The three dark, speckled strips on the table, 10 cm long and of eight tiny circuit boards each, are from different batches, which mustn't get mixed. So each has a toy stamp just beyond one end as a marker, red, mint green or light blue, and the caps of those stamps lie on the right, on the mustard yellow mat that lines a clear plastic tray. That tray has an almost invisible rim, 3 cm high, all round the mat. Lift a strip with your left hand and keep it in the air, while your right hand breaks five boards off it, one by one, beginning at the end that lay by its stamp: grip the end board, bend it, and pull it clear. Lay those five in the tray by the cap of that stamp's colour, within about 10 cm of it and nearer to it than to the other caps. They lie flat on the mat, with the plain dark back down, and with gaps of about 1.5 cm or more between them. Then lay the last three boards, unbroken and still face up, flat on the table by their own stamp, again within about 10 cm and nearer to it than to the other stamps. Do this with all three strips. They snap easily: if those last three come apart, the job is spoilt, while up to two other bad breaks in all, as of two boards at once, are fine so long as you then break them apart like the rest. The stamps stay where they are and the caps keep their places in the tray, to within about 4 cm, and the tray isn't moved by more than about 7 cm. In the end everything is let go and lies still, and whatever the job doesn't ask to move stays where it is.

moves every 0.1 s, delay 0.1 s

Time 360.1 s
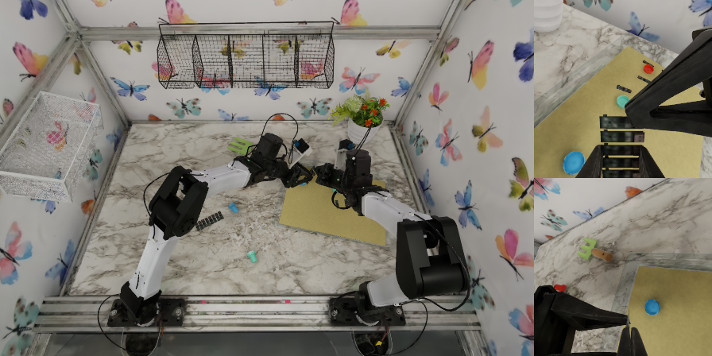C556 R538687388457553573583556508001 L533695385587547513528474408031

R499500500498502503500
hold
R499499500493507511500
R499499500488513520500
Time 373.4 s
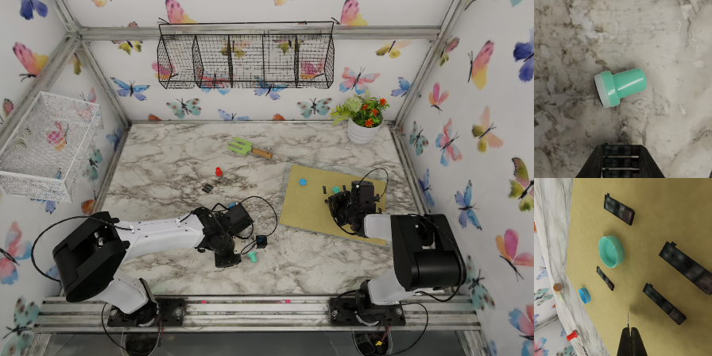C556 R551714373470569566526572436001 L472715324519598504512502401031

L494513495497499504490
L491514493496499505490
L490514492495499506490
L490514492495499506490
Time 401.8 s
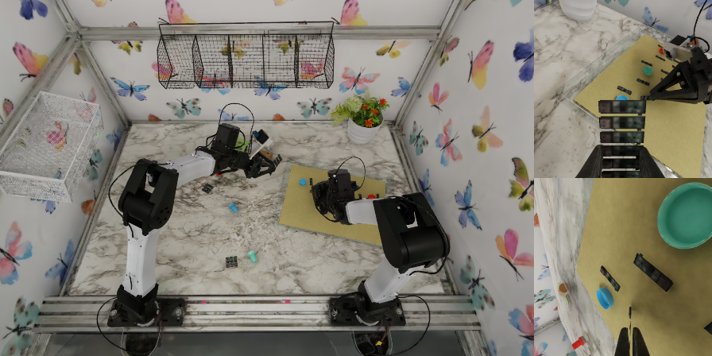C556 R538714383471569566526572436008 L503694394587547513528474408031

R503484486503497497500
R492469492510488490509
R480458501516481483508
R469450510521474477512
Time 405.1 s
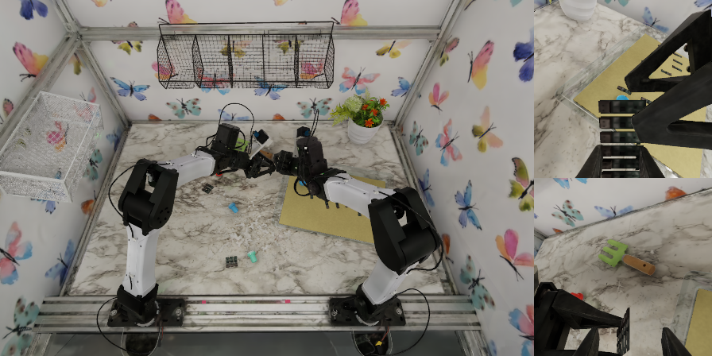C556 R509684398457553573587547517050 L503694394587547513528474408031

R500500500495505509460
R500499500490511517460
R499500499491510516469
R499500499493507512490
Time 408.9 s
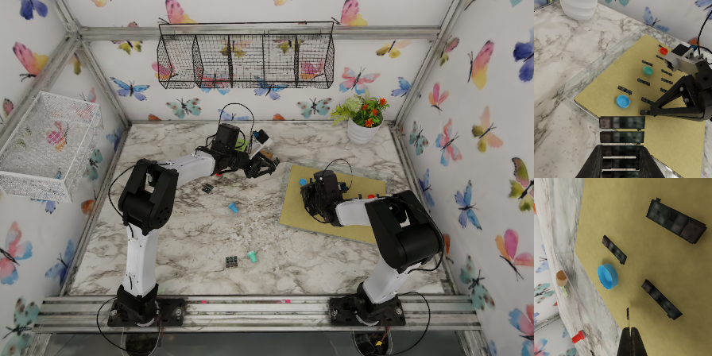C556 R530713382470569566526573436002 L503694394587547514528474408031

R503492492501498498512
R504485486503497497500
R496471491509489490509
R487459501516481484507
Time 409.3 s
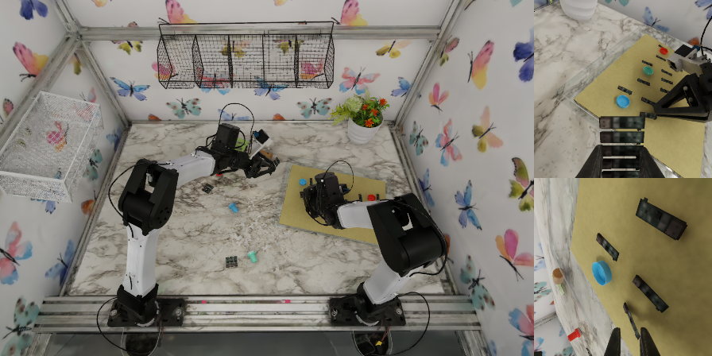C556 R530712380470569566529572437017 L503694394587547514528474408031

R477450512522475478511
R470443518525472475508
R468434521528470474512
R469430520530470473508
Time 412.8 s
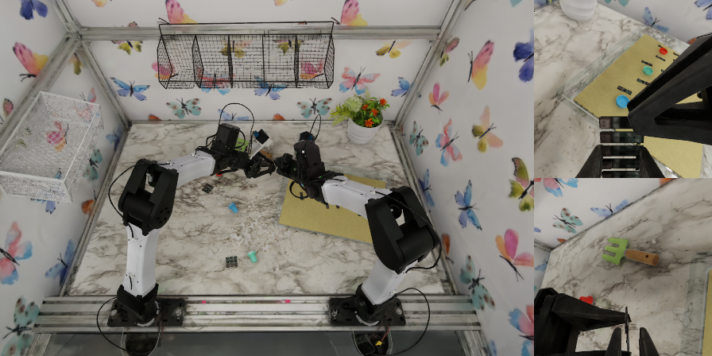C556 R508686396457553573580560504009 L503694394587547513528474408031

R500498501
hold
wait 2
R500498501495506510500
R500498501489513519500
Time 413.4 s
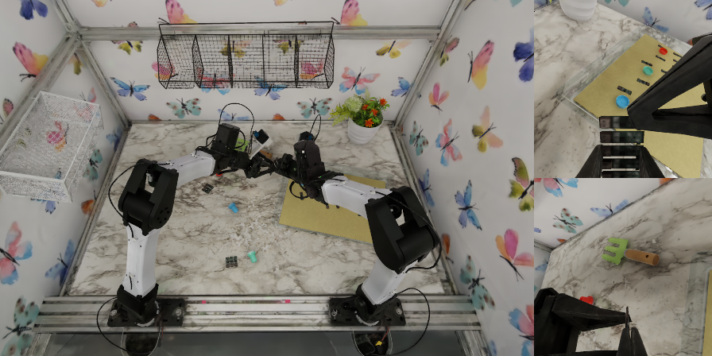C556 R508686396457553573580560504001 L503694394587547513528474408031

R500498501483519528500
R499498501480522533500
R504489509488523530500
R509481516497524525500
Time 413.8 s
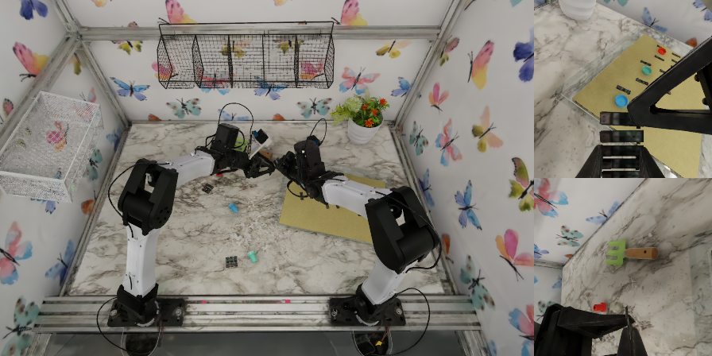C556 R509686397458553573564575483001 L502694394588547513528472408031

R519488518500522519500 L502499501
R529496519502522516500
R532524508491519513500 L499500503
R533552497479518511500 L497501503
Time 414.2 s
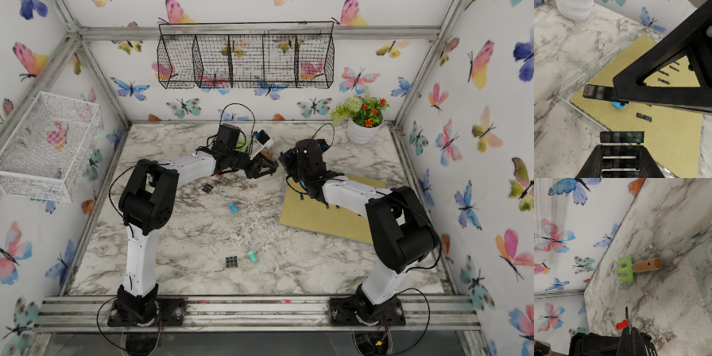C556 R513684400464548580544584469001 L503694393588546512527473408031

R527566490474514509500 L497501503
R521572485472511507500 L498501502
R514565484477507506500 L499501501
R510556487483505504500
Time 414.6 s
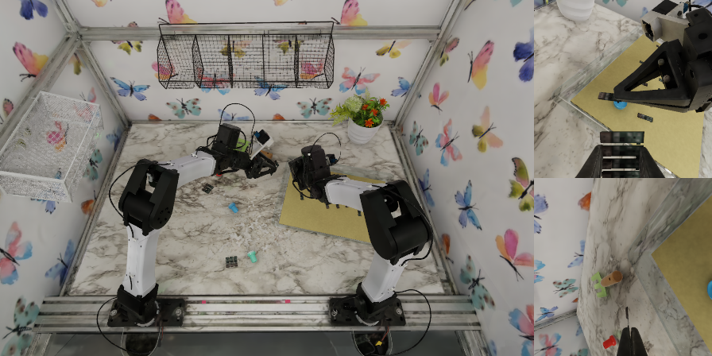C556 R521700399471562573531578446001 L503694393588546513527474408031

R505541490490502503500
R503529494495501502500
R502515497
R502507500
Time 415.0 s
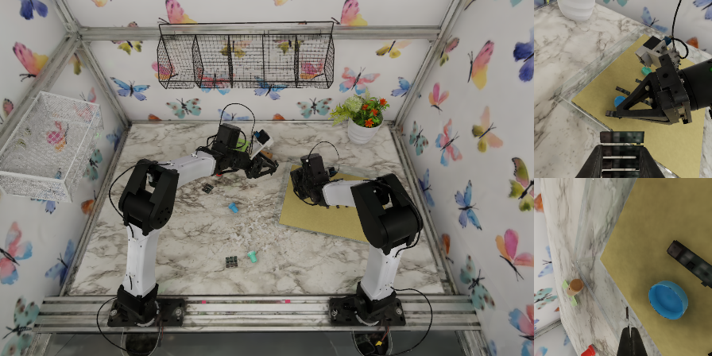C556 R522712396472570566528572436001 L503694394588547513528474408031

R503505500
R503506499
R503507498
R503507498
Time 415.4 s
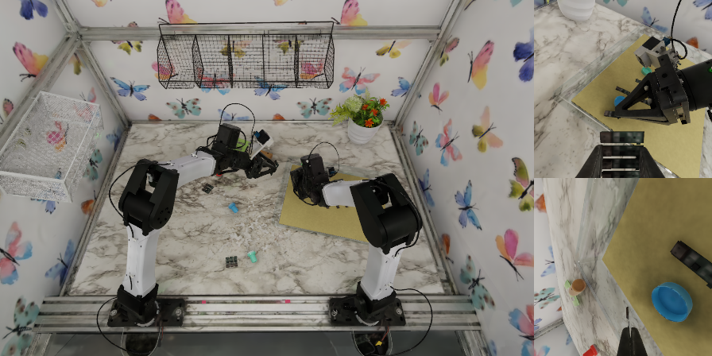C556 R522712397471568567527573437001 L503694394588547513528474408031

R503507498
R502505498
R501502499
hold
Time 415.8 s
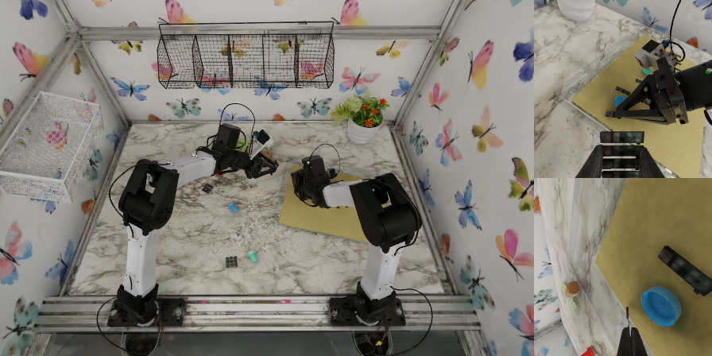C556 R523714396471569566527572436001 L503694394588547513528474408031

hold
hold
R500500499500500500514
R501499499500500500512
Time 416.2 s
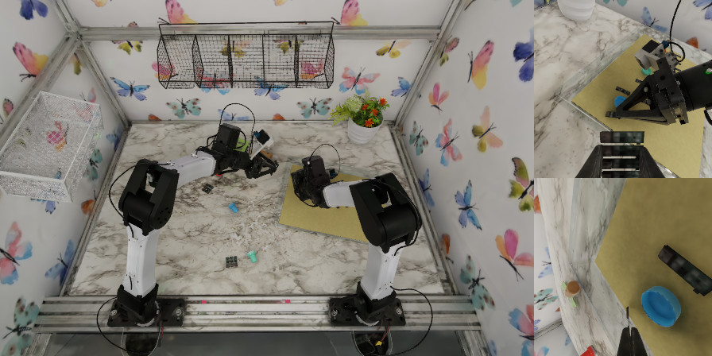C556 R523714396471569566526572436002 L503694394588547513528474408031

R503493491501499499512
R506486483502497497500
R500471484509489490508
R492454491517480484507
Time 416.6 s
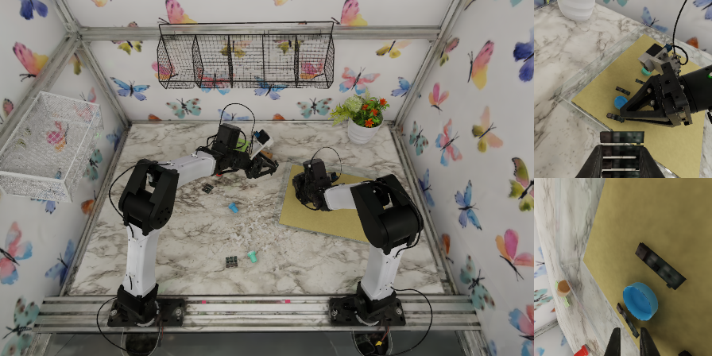C556 R524715392471570565528571436017 L503694394588547513528474408031

R483442498524473479511
R479440497526470474507
R476440495527469472510
R476437496529468471507
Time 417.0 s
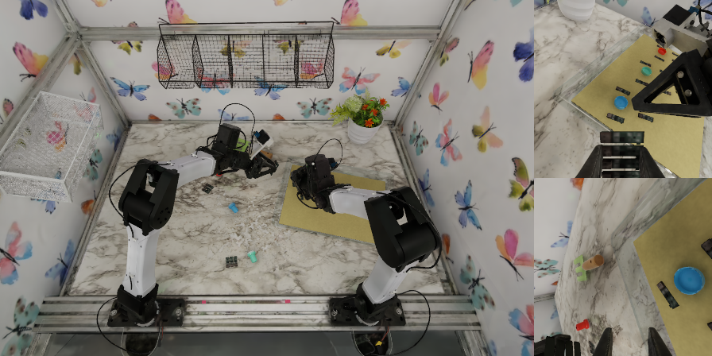C556 R520700391466562571553575460030 L503694394588547513528474408031

R477433499530469472511
R477430500530470473507
R477435498528473476508
R478440496525475478505
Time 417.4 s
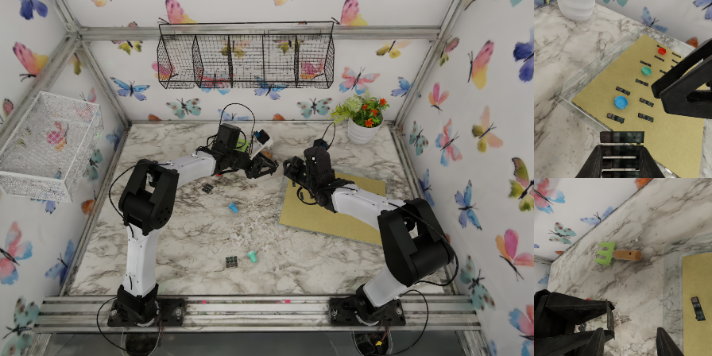C556 R515684392460552575577563497042 L503694394588547513528474408031

R478465504518482485500
R477484514511488490500
R480498523507493495500
R482504528506496498500
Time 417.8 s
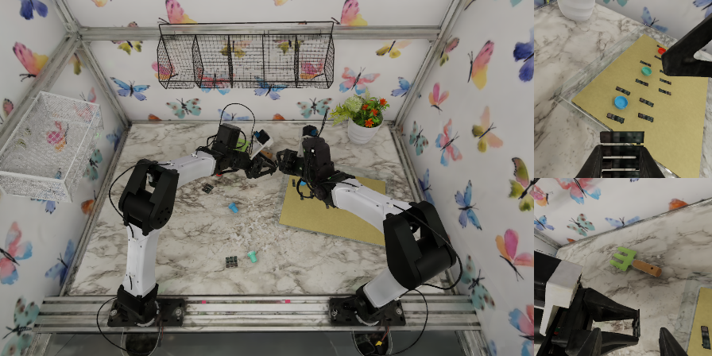C556 R510676394456548576584551517046 L503694394588547513528474408031

R490514514501498498500
R497519500497499496500
R498509496498499497500
R498504496
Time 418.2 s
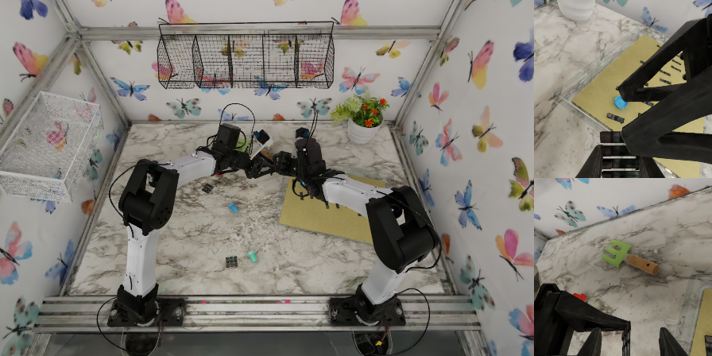C556 R508684398456552573586549517046 L503694394588547513528474408031

R499503496
R498503496
R499503497
R498502497
R499502497
R499501498
R499500498
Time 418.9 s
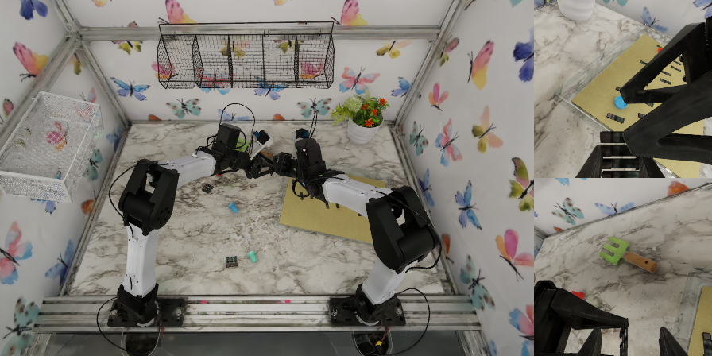C556 R508685397456553573586548517046 L503694394588547513528474408031

hold
hold
R499498500
hold
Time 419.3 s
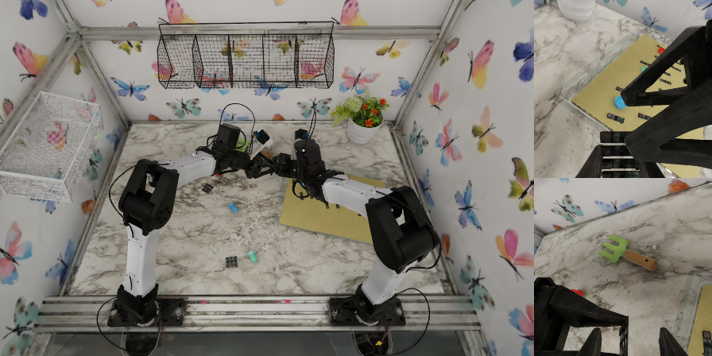C556 R508686397457554572587547517046 L503694394588547513528474408031

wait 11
R497503497501500501486
R495508494501500501486
R496508495501500501482
R497503498501501501490
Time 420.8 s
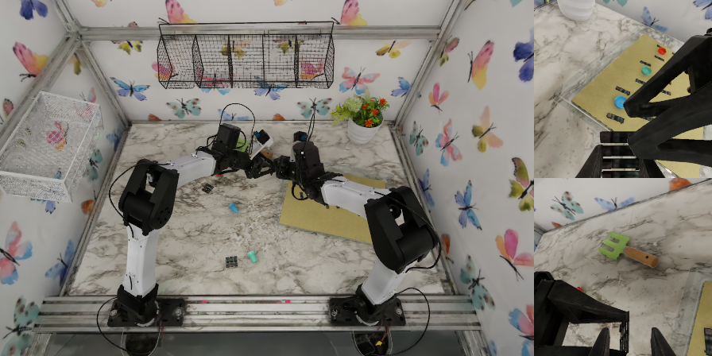C556 R507688395456554572587546518030 L503694393587547513528474408031

R499498503501501502495
R500498503
R500498503
R500498502
R500499502
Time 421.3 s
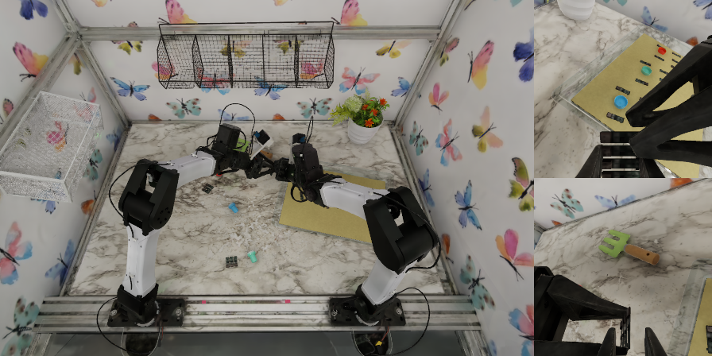C556 R506688395456554572587546518023 L503694393587547513528473408031

hold
hold
hold
R500502500
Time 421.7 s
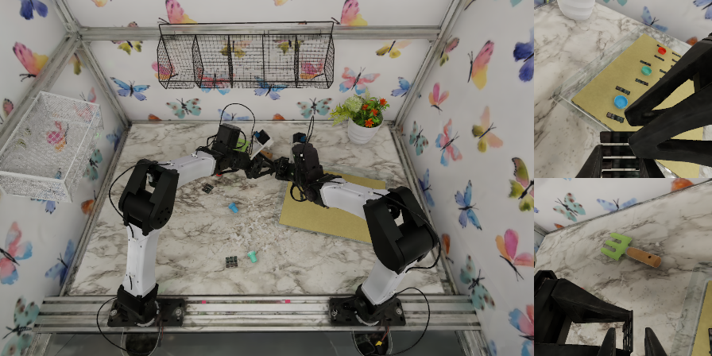C556 R506687395456553573586547518023 L503694393587547513528474408031

R500503499
R500503499
R500502500
R500502500
R500502499
R500502500
R500502500
R500502500
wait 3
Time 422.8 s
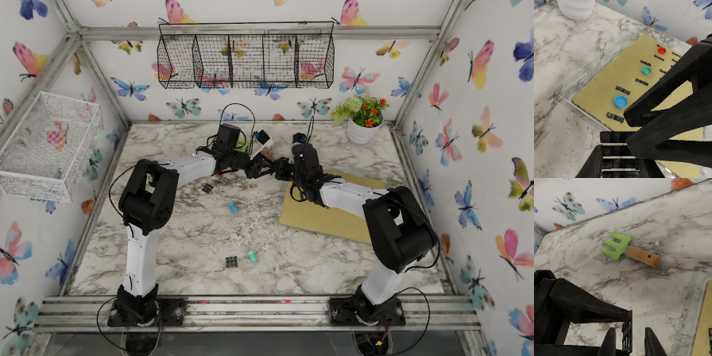C556 R506688395456553573586547518023 L503694393587547513528474408031

R500500500495506507486
R500500500490511516486
R500500500491510514484
R501500500494507510492
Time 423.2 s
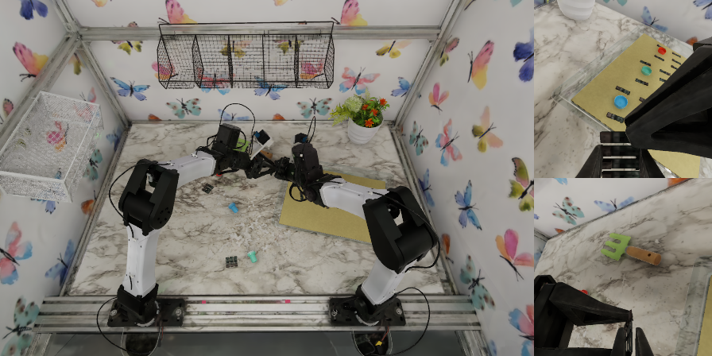C556 R506688395456553573584554511005 L503694393587547513528474408031

R499499500497504505500
R500499500498502503500
hold
R499499500493507511500
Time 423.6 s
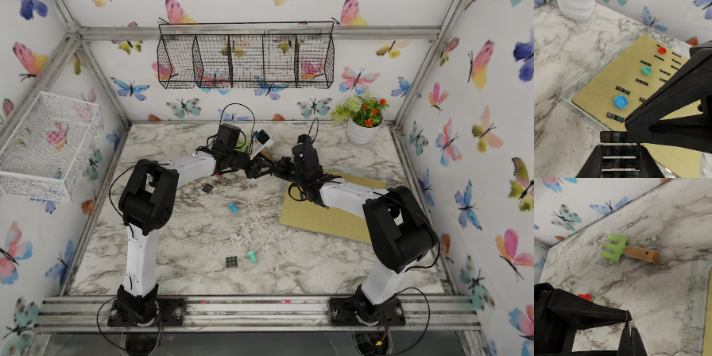C556 R507688395457553573581558505001 L503694393587547513528474408031

R499499500488514520500
R500499500483519529500
R499499500480523533500
R504491508488523530500 L499501502
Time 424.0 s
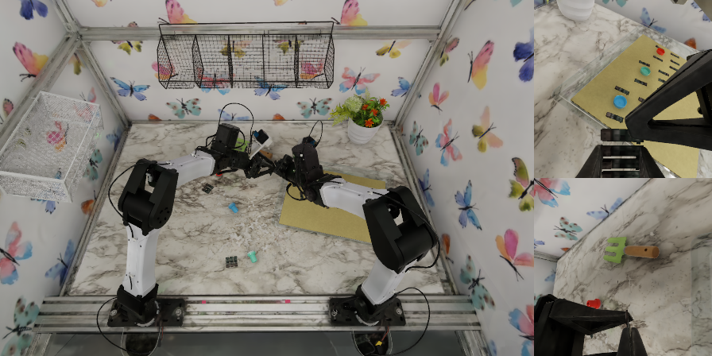C556 R507688395457553573570571490001 L503693393588546512527472408031

R509483515496524524500 L501501502
R519490512500522518500
R531500509500522514500
R533524488490519510500 L492494494
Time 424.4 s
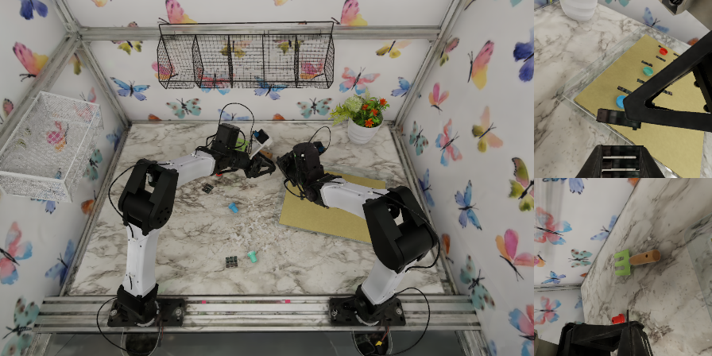C556 R510687398461549578546583471001 L503694394587547514528474408031

R531539471481517509500 L482488489
R525541464479514508500 L464483474498500507490
R521540462478512507500 L448479463497500514490
R515536472484509505500 L437489459495498526490
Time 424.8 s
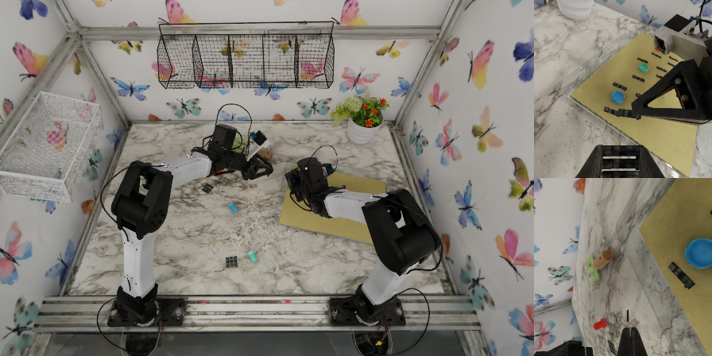C556 R517701389469561573534579448001 L499690390586549514528476407031

R511534480488506504500 L435506456492498535490
R507525490494504502500 L435527451488497542490
R504520497498502501500 L433539448484497546490
R503510501 L430539448484496548490
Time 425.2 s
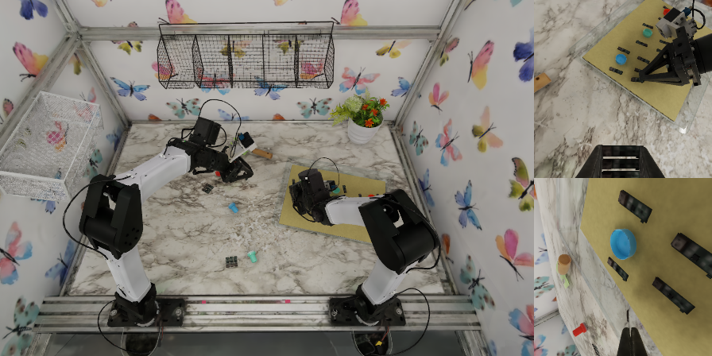C556 R520712382471570566527572436001 L482685381569570517537487408031

R502502503 L428533447486496548490
R502497503 L435544451488497543490
R502498502 L442558454489497538490
R503499501 L456568465489497528490
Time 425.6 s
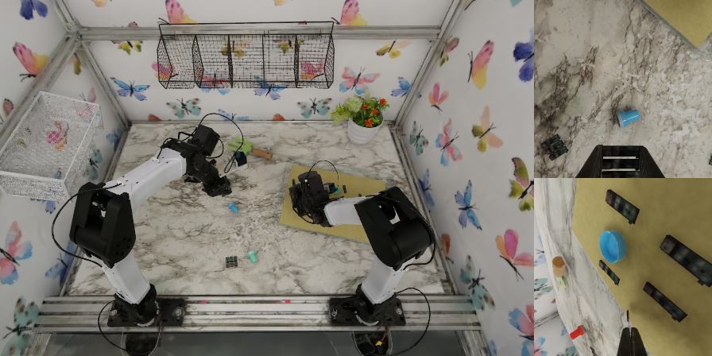C556 R520714382471569566526572436001 L464695370534593514544498410031

R503500501 L470566477492498518490
R503500501 L485552492496499509490
R502500500 L492544497497499505490
L495531497497499503490
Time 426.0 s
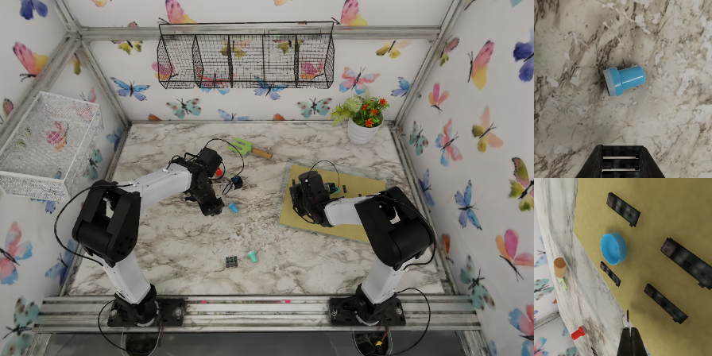C556 R521713382471569566525573436001 L456711363517598509545501411031

L496523495497499502490
L495518493496499502490
L495517490494499503490
L494517488493499503490
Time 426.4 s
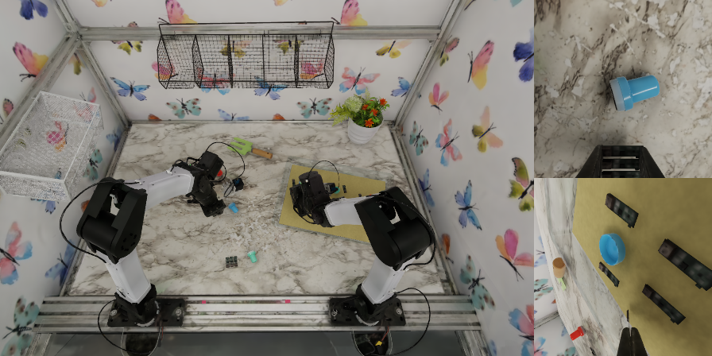C556 R521714382471569566526572436001 L456715365517598513545504411031

L493517487493499504490
L493517487493499504490
L493518486492499504490
L493517485492499503490
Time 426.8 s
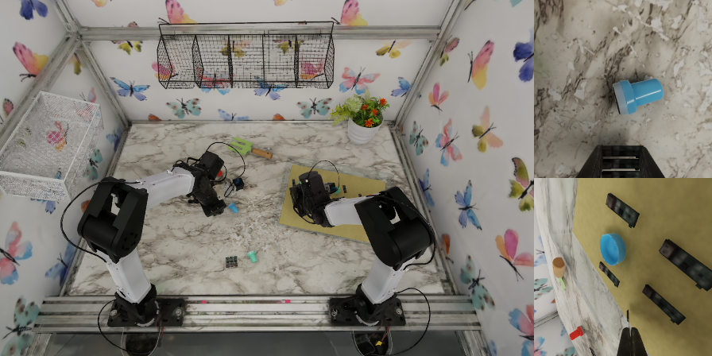C556 R521714382471569566527572436001 L457715366517598514545505411031

L493517485492499503490
L493515485492499503490
L493515486492499503490
L493515486492499503490
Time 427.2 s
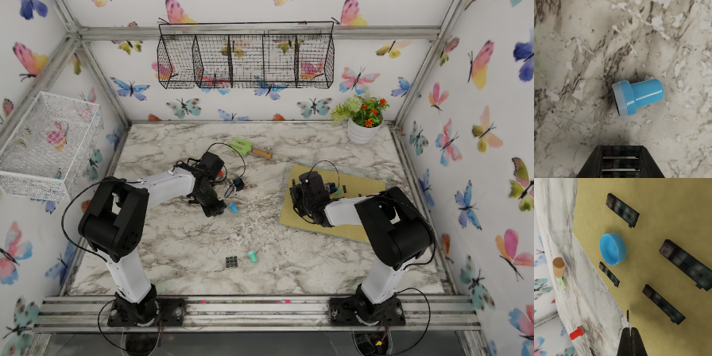C556 R521714382471569566527572436001 L457716366517598513545504411031

L493513486493499503490
L494508489494499502490
L497503493496499501490
L499500497
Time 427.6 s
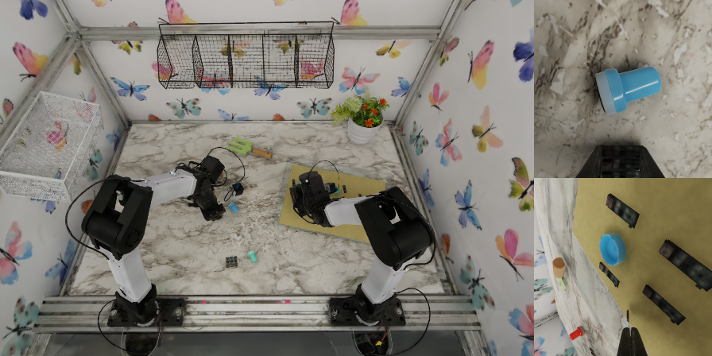C556 R521714382471569566527572436001 L455720363515599508545501411031

hold
hold
hold
L502499502
